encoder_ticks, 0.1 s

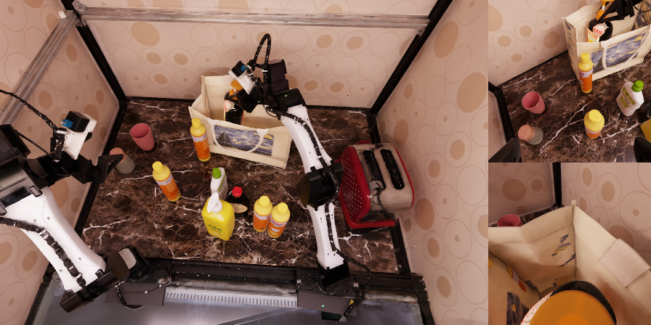R joints 29 136 147 -44 -33 -21, 536 28 289, 42 78 -46, 88 -47 2, 34. L joints 38 68 109 -95 50 57, 218 316 427, 77 -35 -52, -49 -86 -15, 95. Camera -119 -42 977, 50 3 -87, 6 -100 0
2373,3597,3717,1553,1676,1806,34,2484,2820,3288,967,2617,2693,95

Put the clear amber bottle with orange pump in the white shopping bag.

2406,3627,3749,1575,1762,1831,0,2484,2820,3288,967,2617,2693,95
